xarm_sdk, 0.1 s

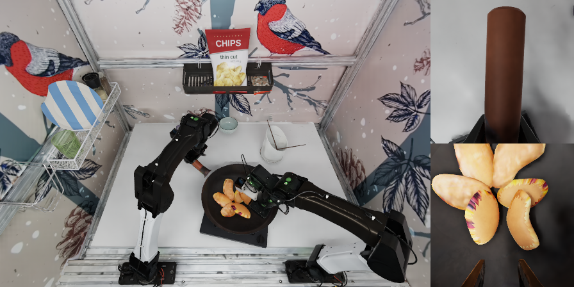R 200 -98 139, 22 18 -96, 80 -59 8, 35. L 391 162 182, 20 29 -94, 80 -60 -2, 31. Camera -119 51 884, 64 0 -77, -1 -100 -1
right.set_servo_cartesian([200.2, -98.2, 138.8, 175.5, -16.2, 54.9])
right.set_gripper_position(331)
left.set_servo_cartesian([391.4, 162.2, 182.3, -179.0, -20.3, 52.8])
left.set_gripper_position(297)

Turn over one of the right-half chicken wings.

right.set_servo_cartesian([215.8, -97.6, 120.2, 166.4, -2.3, 69.4])
right.set_gripper_position(210)
left.set_servo_cartesian([391.2, 162.3, 182.4, -179.0, -20.3, 52.9])
left.set_gripper_position(233)
